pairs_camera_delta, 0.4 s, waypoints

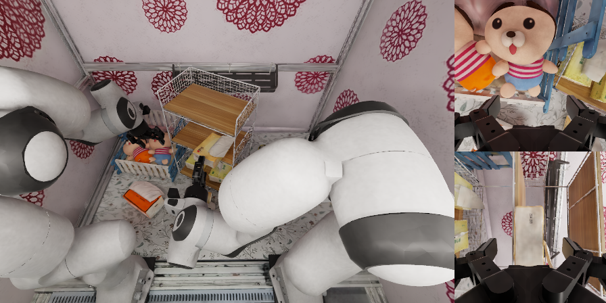R -89 53 740, 9 -72 68, 1 -69 -73, 85. L -328 -30 902, 21 55 81, 98 -15 -15, 85. Camera 878, 1 -65 -76

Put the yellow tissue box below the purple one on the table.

R: position x=-4 y=-42 z=+35 rotation rx=-0.1 ry=+3.1 rz=+3.0 grip=+1 | L: position x=+0 y=+0 z=+0 rotation rx=+0.0 ry=+0.0 rz=+0.1
